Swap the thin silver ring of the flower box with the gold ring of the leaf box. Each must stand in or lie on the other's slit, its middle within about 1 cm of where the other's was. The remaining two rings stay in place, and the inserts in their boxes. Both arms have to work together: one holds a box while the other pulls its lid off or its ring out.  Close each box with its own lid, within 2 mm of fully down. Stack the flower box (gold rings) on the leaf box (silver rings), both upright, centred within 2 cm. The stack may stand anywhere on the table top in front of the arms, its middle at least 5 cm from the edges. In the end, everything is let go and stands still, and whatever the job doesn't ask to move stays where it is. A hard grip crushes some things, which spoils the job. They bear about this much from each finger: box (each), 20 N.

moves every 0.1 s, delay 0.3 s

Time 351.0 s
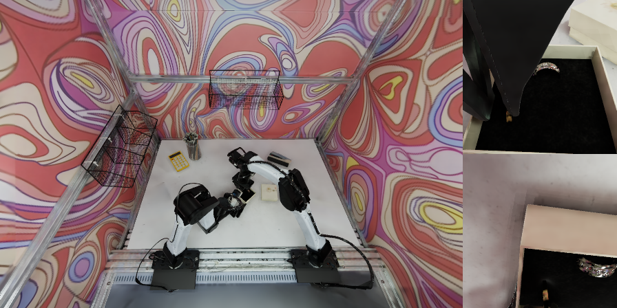C551 R514719359486598484578501438013 L514726352564541565571500430082

R502505500
R502505500
R501505499
R501505499
R500505499
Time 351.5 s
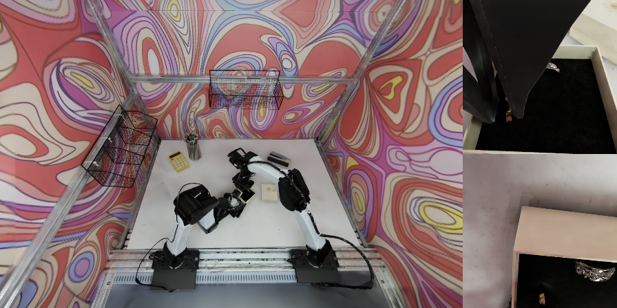C551 R514720359486598483578500438013 L514726352564541565571500430082

R500504499
R500502499
hold
hold
hold
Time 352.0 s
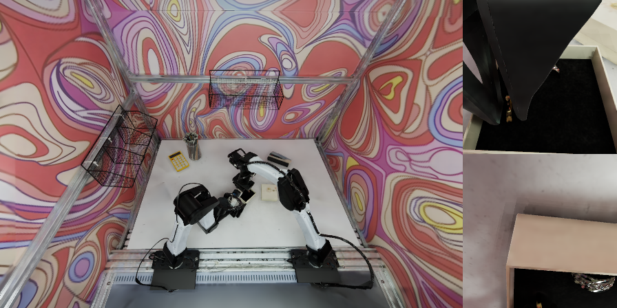C551 R514721359487598482578499437013 L514726352564541565571500430082

R500499500500500500495
R500499500500500500495
R500499500500500500495
R500499500500500500495
hold
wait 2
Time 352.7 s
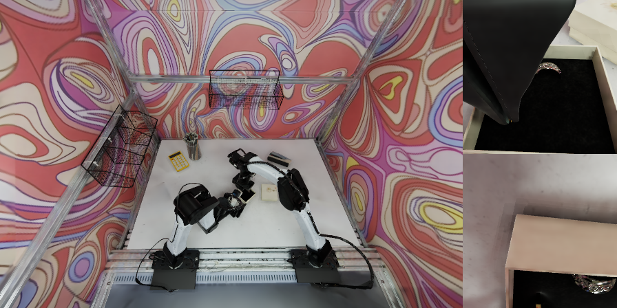C551 R514721359487598482578499437002 L514726352564541565571500430082

hold
R500496500500500500506
R500492500
R500484500
R500475500
R499477501
R500484500
R501491498
R501492499
R500492500
